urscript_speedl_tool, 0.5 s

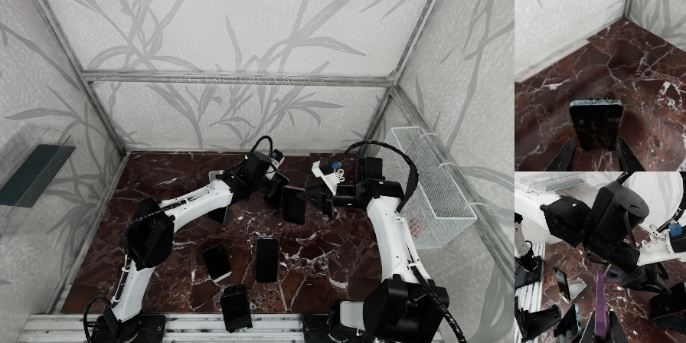R 140 577 403, -91 31 28, 35 16 92, 11. L 76 707 556, 52 60 61, 76 1 -65, 38. Camera 886, 2 77 64, 100 -2 0

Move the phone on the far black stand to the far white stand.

speedl(in_tool([0.000, 0.000, 0.001, 0.01, 0.00, -0.01]), a=5) # right
rq_move(255) # right
speedl(in_tool([-0.001, 0.000, 0.000, 0.00, 0.01, 0.01]), a=5) # left
rq_move(154) # left
